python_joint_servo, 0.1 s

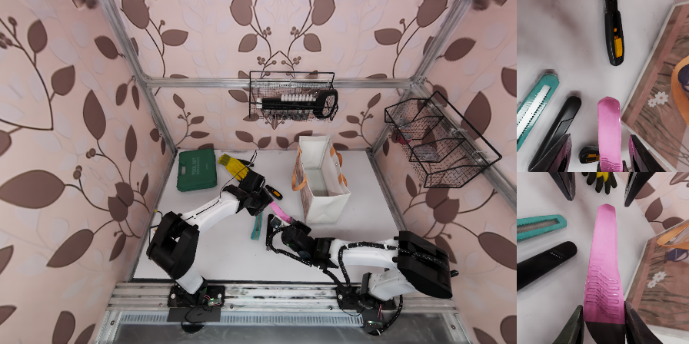R joints 66 84 36 3 42 -13, 247 -43 92, 83 19 -53, 53 -58 62, 33. L joints -34 93 65 -28 13 -69, 322 49 114, 32 -48 -82, 42 -70 58, 53. Camera -127 76 891, 62 1 -78, 1 -100 -1
right.servo_j([1.146, 1.473, 0.626, 0.060, 0.739, -0.233])
right.gripper.move(0.033)
left.servo_j([-0.593, 1.622, 1.126, -0.491, 0.223, -1.205])
left.gripper.move(0.053)

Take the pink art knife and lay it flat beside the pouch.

right.servo_j([1.172, 1.289, 0.604, -0.215, 0.703, -0.072])
right.gripper.move(0.000)
left.servo_j([-0.578, 1.644, 1.228, -0.634, 0.233, -1.082])
left.gripper.move(0.054)
